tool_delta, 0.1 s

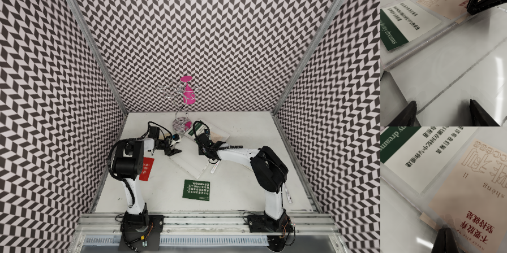R 83 824 499, -3 78 62, 100 1 3, 0. L -86 844 518, 80 56 24, 23 9 -97, 63. Camera 881, -1 78 63, 100 1 0

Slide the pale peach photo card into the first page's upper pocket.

R491504504498497498500 L486505505499494498502
